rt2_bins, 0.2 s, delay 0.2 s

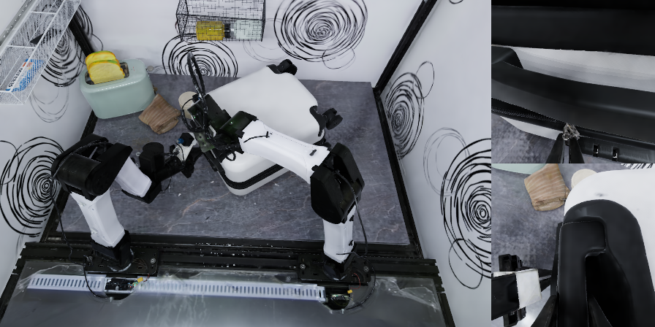R 336 75 195, 56 34 -76, 53 -85 0, 29. L 348 112 82, 69 -67 -27, -71 -71 -3, 6. Camera -176 -43 894, 51 0 -86, 3 -100 2

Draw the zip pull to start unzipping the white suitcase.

0 127 128 129 128 128 128 255 122 126 127 133 125 144 255
